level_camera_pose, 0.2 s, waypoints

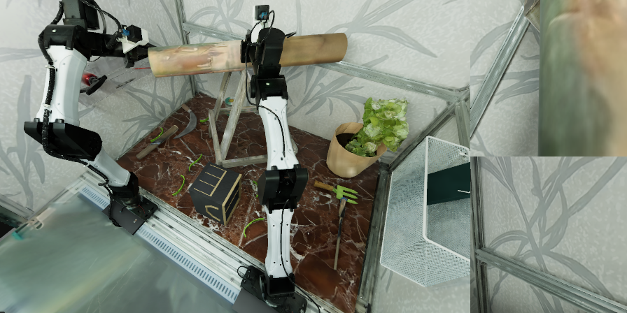R 54 258 689, -16 -19 97, 99 -2 16, 20. L -259 302 673, 81 33 49, 11 73 -68, 12. Camera 782, 0 78 62, 100 0 0
R513564422484481597599498516020 L435576418581533549511573432012

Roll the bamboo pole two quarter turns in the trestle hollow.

R513569419482496598598500518020 L435570416578514561506596471000
